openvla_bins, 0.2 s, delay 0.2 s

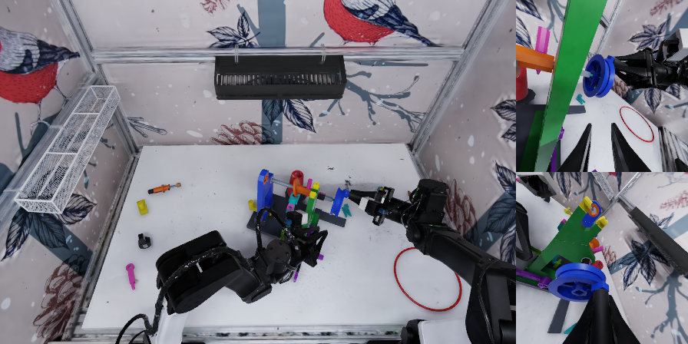R 269 66 825, -80 -30 52, 27 -95 -13, 18. L 172 167 822, 76 -46 46, 60 22 -77, 26. Camera 876, 0 -65 -76

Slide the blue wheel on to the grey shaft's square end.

128 128 128 128 128 128 33 128 128 128 128 128 128 69
